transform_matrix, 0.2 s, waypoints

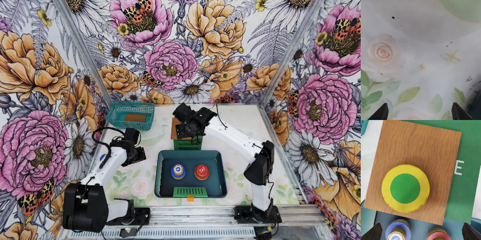R 333 11 228, 45 10 -89, 17 -99 -3, 88. L 253 295 100, 26 8 -96, 33 -94 1, 70. Camera -133 47 886, 64 1 -77, -1 -100 -2
right matrix: 0.880 0.165 0.446 0.333 0.136 -0.986 0.098 0.011 0.456 -0.026 -0.890 0.228; gripper: 0.088
left matrix: 0.907 0.335 0.257 0.253 0.325 -0.942 0.079 0.295 0.269 0.012 -0.963 0.100; gripper: 0.070

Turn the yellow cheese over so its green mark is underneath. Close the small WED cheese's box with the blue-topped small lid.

right matrix: 0.844 0.225 0.487 0.343 0.198 -0.974 0.107 0.026 0.499 0.006 -0.867 0.238
left matrix: 0.928 0.252 0.274 0.263 0.249 -0.967 0.048 0.315 0.277 0.024 -0.961 0.100; gripper: 0.082
